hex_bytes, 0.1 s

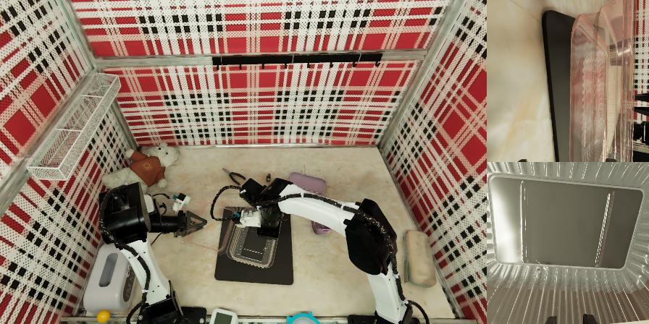R 58 813 398, -3 100 3, 19 -3 98, 18. L -176 850 452, 91 39 17, 41 -91 -11, 47. Camera 899, -2 75 66, 100 3 0

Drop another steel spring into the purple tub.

8047FD81C800800800CF28008008008008008007E3
